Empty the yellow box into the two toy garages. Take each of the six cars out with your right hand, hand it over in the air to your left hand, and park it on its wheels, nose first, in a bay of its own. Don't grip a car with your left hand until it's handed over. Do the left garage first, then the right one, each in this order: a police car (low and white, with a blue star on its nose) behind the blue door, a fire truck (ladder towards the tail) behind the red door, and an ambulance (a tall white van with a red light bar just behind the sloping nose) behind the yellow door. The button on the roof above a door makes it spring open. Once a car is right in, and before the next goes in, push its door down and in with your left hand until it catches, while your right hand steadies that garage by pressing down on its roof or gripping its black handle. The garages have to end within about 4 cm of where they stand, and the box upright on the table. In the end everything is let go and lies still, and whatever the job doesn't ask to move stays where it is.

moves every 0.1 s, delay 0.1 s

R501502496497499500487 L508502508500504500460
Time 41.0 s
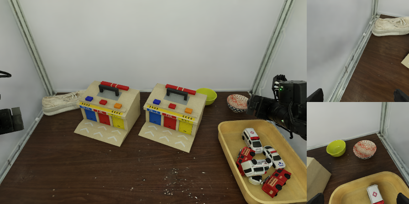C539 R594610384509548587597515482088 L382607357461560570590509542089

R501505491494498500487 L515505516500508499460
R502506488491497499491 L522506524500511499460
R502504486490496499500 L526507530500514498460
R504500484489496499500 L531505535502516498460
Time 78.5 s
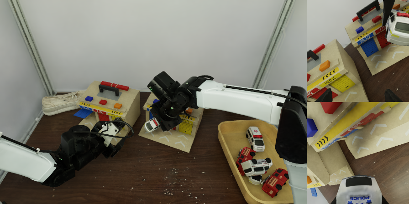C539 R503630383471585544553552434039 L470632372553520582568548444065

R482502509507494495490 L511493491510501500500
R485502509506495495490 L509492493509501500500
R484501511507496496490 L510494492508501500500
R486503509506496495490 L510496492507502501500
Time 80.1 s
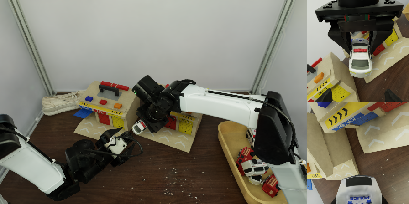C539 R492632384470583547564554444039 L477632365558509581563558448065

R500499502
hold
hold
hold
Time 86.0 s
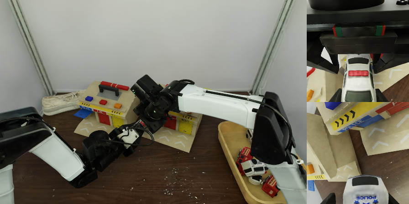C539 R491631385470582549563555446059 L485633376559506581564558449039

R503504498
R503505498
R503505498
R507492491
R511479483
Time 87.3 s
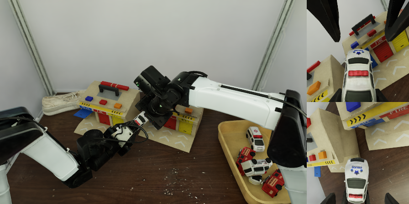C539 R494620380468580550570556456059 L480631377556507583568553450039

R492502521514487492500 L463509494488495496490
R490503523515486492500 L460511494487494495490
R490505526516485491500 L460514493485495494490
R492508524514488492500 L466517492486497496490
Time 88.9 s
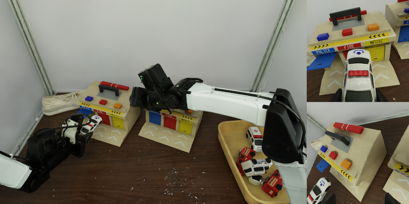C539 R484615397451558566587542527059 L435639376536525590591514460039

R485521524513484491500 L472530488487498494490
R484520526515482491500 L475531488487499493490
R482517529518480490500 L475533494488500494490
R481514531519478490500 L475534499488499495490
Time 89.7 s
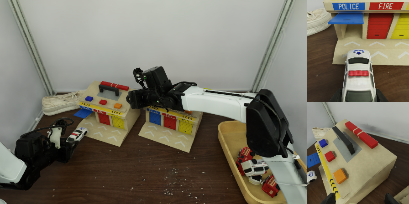C539 R479620407441551563579518559059 L419654379530539587594500467039

R486500517511488498500 L501496513503504499490
R488504515510490499500 L501498510502503499490
R488505516509491499500 L500502511
R489507516508492499500 L499502510
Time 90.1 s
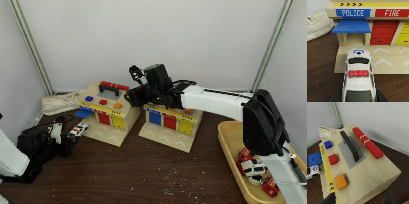C539 R477619410436547561572510569059 L418654385532536588594499466039

R490506516508493499500 L499501508
R491505515507493499500 L499500508
R491504515507494499500 L500501507
R492505515507494500500 L500501507
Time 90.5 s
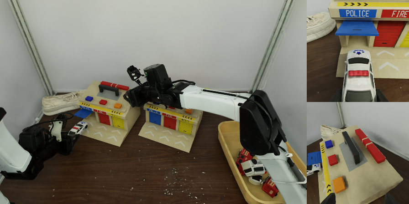C539 R475618411434545560569505573059 L417654388532536588594498466039

R493507513505495500500 L501502503
R495510511503496500500 L501501501
R495509510503498501500
R494508510502498501500
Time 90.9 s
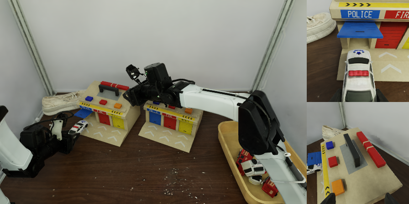C539 R475618412433545559567503574059 L417654389532536588594498466039

R494508510502498501500
R496508509
R498506506
R500500503
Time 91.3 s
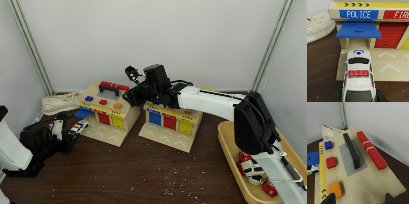C539 R474621414432544558566502575059 L417654389533535587594498465039

R499495500
R498494499
R499496499
R499497499
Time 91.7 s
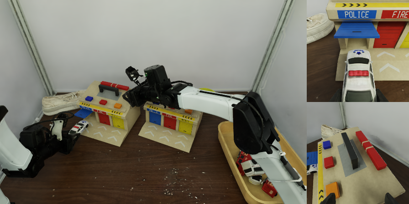C539 R474621415431543558565502576059 L417654389534535587593499464039

R499498499
R499498499
hold
hold
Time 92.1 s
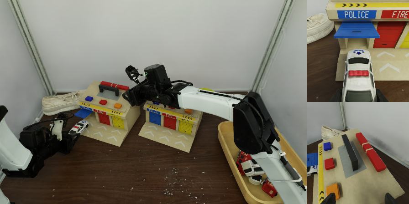C539 R474620415431542559565502576059 L417654389534535587593499464039

R500502498
R500502498
R499509499499500500460 L503507511
R497515501499499500460 L506514522500499501490
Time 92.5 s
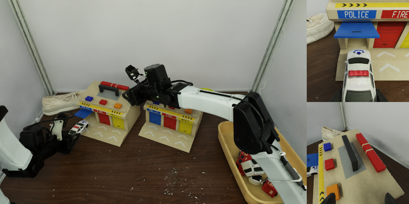C539 R474620415431542559565502576046 L417654389534535587593499464039

R495522502499499500460 L511514534
R494528502499499500480 L513508537
R494530501499499499487 L515498531
R495529501 L513498525
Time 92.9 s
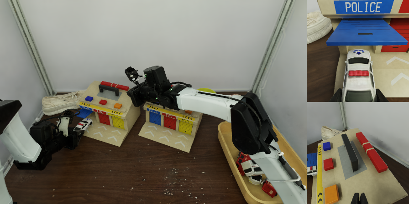C539 R472624416431542558565502576000 L420658401534534588593501464039

R496525500 L510504518
R497524500 L510507515497499500490
R498525499 L510508512496499499490
R499525499 L508508507496499499490
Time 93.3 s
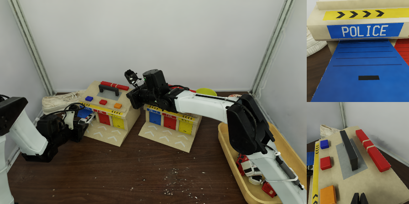C539 R472625417430540559565502576000 L421657407533533588593502464039

R501527497 L507508505496499499490
R502529496498500498500 L507508504496499499490
R502530495498500498500 L508508505496499499490
R502528495 L508507505497499499490
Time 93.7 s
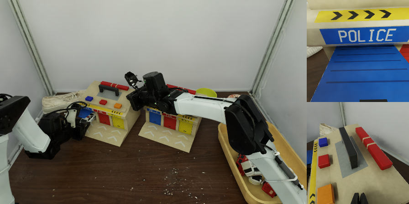C539 R472628417430541559565502576000 L422658409533534588593502464039

R501523495 L508507504497499499490
R501519496 L507507502497499499490
R501519495498500498500 L506506500497499499490
R502519495497500497500 L505504499497499499490
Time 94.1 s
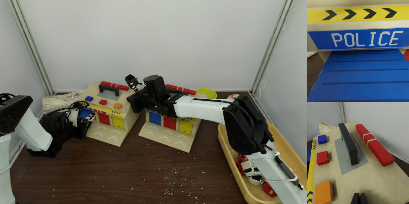C539 R472630417430539559565502576000 L423659411534534588593502464039

R502519495497500497500 L505504498497499498490
R502519495497500497500 L505504498497499498490
R502519495497500497500 L505503498498499498490
R502519495497500497500 L504503498
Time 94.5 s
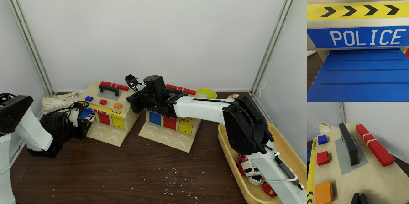C539 R472630417429539559565502576000 L423659411533535588593502464039

R503519495496500496500 L503502499
R503519496496500496500 L500502499
R504519496495500495500 L500502499
R504518496495500495500
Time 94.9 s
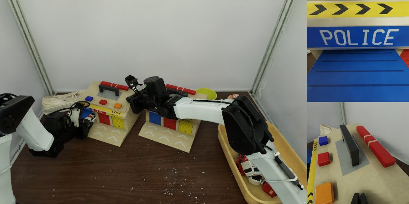C539 R471630416429537560565501576000 L424659411534535587593500464039

R504518496495500495500
R504517496495500495500
R504516496496500496500
R504516497496500496500
R504516497496500496500
R503515499496501496500
R503515499496501496500
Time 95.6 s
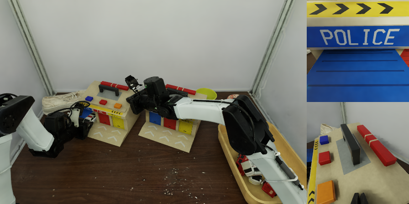C539 R471630416429537559564501576000 L424659411534535587593500464039

R503515499496501496500
R503515499496500496500
R503514499497500496500
R503514499497500496500
R503515499496501496500
R503515499496501496500
R503514499497501497500
R503515499497500497500
R503514499497500497500 L500501499499500501514
R503515499497500497500 L500501499499500501514
R503515499497501497500 L500501499499500501514
R503515499497501497500
R503515499497501497500
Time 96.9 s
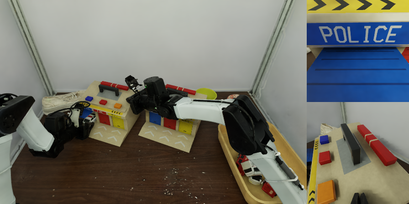C539 R471630416429537559564501576000 L424660411533536587594500465051

R503514499497500497500
R503515499497500497500
R503514499497500497500 L498498494
R503515500497501497500 L496498490
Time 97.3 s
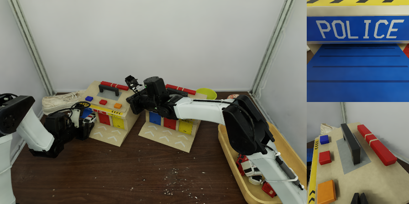C539 R471630416429538559564501576000 L424660410533537587594500465051

R503515500497501497500 L494498486
R503514500497501497500 L493495487
R503514499497501497500 L492495488
R503514499497500497500 L493495491
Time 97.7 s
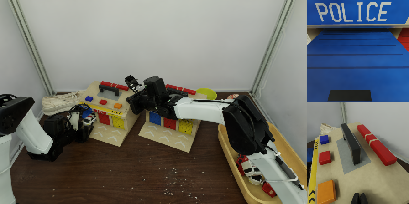C539 R471630416429538559564501576000 L424662407533537587593500465051

R503514499497500497500 L493494492503500499500
R503514499497500497500 L493495492505500498500
R503514500497501497500 L493495492506500497500
R503514500497501497500 L494494496505500497500
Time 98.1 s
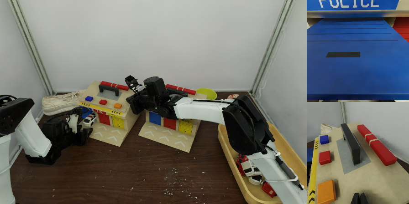C539 R471630416429538559564501576000 L424662404533537587593500465051

R503514499497501497500 L495493499505500498500
R503514499497500497500 L496494500503500498500
R503514499497500497500 L496496500503500498500
R503514499497500497500 L496497500
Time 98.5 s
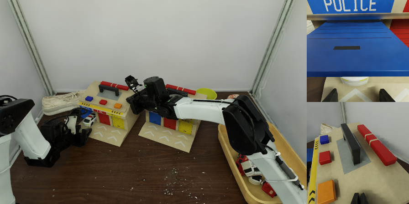C539 R471630416429538559564501576000 L423661403533535588593500465051

R503514500497501497500 L496497500
R503514500497501497500 L496498499
R503514500497501497500 L498499499
R503514499497500497500
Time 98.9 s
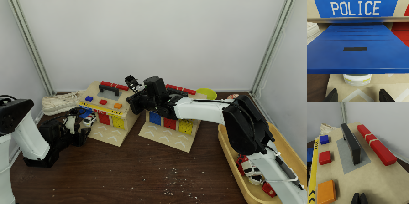C539 R471630416429538559564501576000 L422661403533533588594500465051

R503514499497500497500
R503514499497500497500
R503514500497501497500
R503514500497501497500
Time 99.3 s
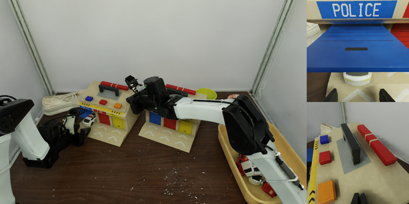C539 R471630416429538559564501576000 L422660403534532588593500464051

R503514500497501497500 L499501500499500500460
R503514499497500497500 L499501500499500500460
R503514499497500497500 L501501503499500500462
R503514499497500497500 L502501506499500500487
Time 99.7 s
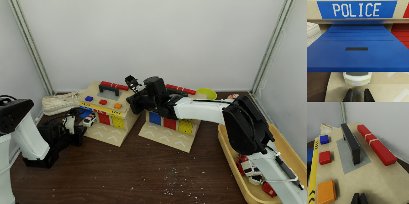C539 R471630416429538559564501576000 L422660403534532588593499464009

R503514500497501497500 L504502512499500500496
R503514499497501497500 L507501519
R503515500497501497500 L509499525
R503514499497500497500 L509498528
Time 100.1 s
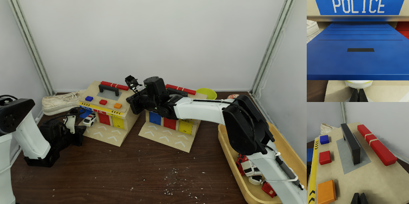C539 R471630416429538559564501576000 L422661405534533588593499465000

R503514499497500497500 L511498528
R503514499497500497500 L513501528
R503514500497501497500 L513501525
R503514499497501497500 L512501522
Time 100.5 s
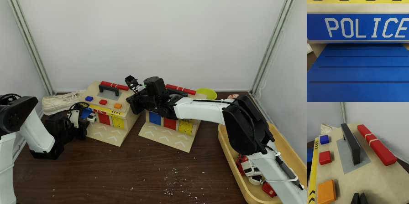C539 R471630416429538559564501576000 L425661414535531588593499464000

R503514500497501497500 L509501517
R503514499497500497500 L508500515
R503514499497500497500 L507500511
R503514500497500497500 L506500508
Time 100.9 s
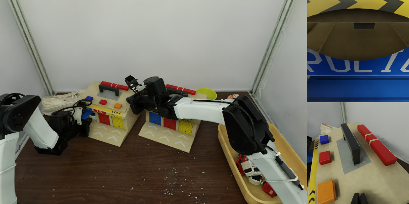C539 R471630416429538559564501576000 L426661417535532588593499464000

R503514500497501497500 L501499492
R503514499497501497500 L495498478
R503514500497501497500 L495498478
R503514500497500497500 L491493470
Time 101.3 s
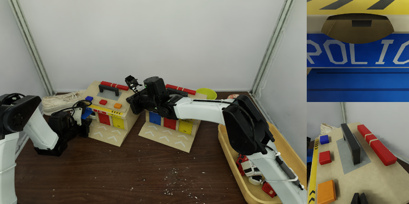C539 R471630416429538559564501576000 L425661413535532588593499464000

R503514499497500497500 L490487468500500501500
R503514499497500497500 L490486472
R503514500497501497500 L491476474503500501500
R503514499497501497500 L493464478506500500500
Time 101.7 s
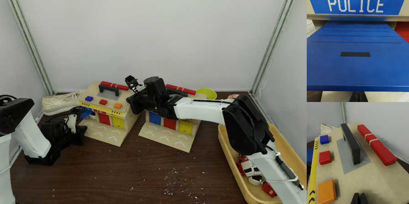C539 R471630416429538559564501576000 L423661403534535587594497465000

R503514500497501497500 L493457472507501500500
R503514499497500497500 L494462481507501500500
R503514499497500497500 L496467489505501501500
R503514499497500497500 L499473494
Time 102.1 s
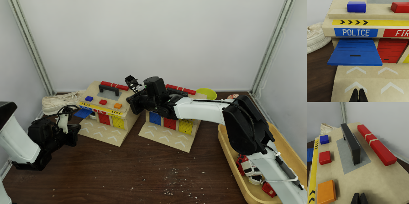C539 R471630416429538559564501576000 L421651396534529589594498465000

R503514500497501497500 L500473492
R503514500497501497500 L499469492
R503514500497501497500 L501469497
R503514499497500497500 L502473502497501502500
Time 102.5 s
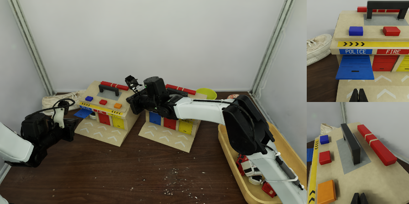C539 R471630416429538559564501576000 L421639395534526590594499465000

R503514499497500497500 L508483519497501502500
R503514500497501497500 L513487535
R503514500497501497500 L514493539
R503514500497501497500 L513513528
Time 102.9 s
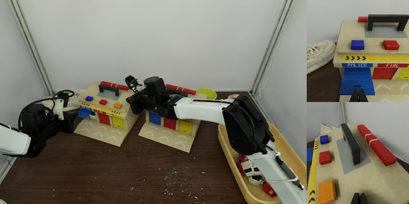C539 R471630416429538559564501576000 L421635400535527590593498464000

R503514500497500497500 L509526516
R503514499497500497500 L506530512
R503514500497501497500 L506526512503499501500
R503514500497501497500 L507521515505499501500
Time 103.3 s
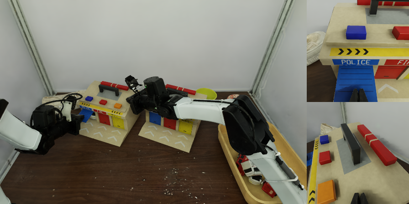C539 R471630416429538559564501576000 L423648405535534587593497464000

R503514500497501497500 L508519517506499501500
R503514499497500497500 L511517526506499501500
R503514500497500497500 L514514535507499500500
R503514499497500497500 L517511543508499500500
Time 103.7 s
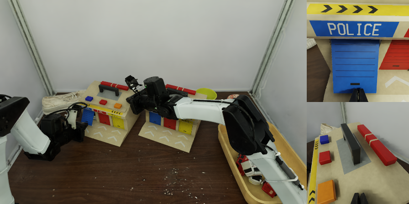C539 R471630416429538559564501576000 L425659407535536587593497464000

R503514500497501497500 L515503536508499500500
R503514500497501497500 L509500521505499500500
R502514500497500497500 L505501507
R503514500497500497500 L501498495
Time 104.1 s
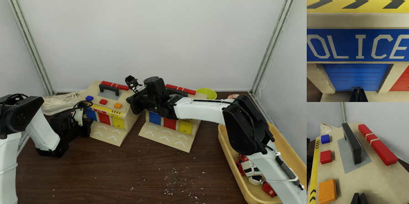C539 R471630416429538559565501576000 L427661416535529589593499464000

R502514500497500497500 L498494488
R504496501497500497500 L494477477
R505479503497501497500 L490460468
R505480503497501497500 L491460478
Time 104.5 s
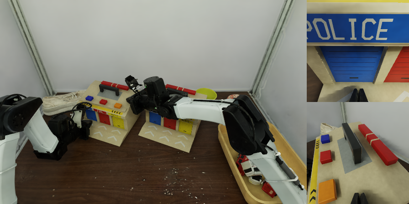C539 R471630415429539559564502576000 L427660411535531588593498464000

R503480503 L495467491503499501500
R501480504 L497488500
R500479504503500503500 L499505498497500501500
R499479505503500503500 L499504498
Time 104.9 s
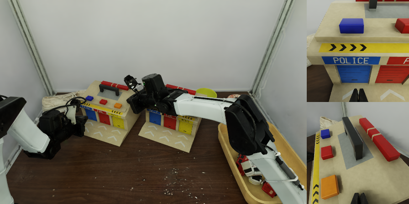C539 R472631414431545557564502577000 L425649407535527590593499464000

R500479505503500503500 L499503498
R499479505504500503500 L499502499
R499480505504500504500
R499479506505500505500
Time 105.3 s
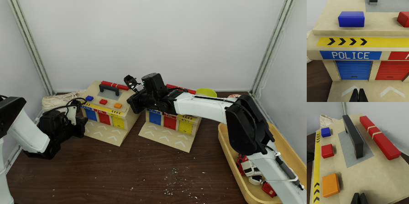C539 R472631414432547556564502577000 L425651407534530589593499464000

R499480506505500505500 L500497500
R499481506505500504500 L500497500
R499482505505500504500 L500496500
R499482505504501504500 L500496501
